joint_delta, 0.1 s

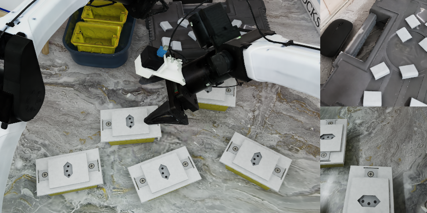R joints 31 106 72 -25 -51 -52, 299 20 128, -11 83 -54, 99 12 -2, 89. L joints -22 139 132 -41 28 26, 546 -1 153, 37 -66 -65, -87 -50 1, 39. Camera -110 3 746, 54 -1 -84, -1 -100 1

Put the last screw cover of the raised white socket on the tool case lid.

done
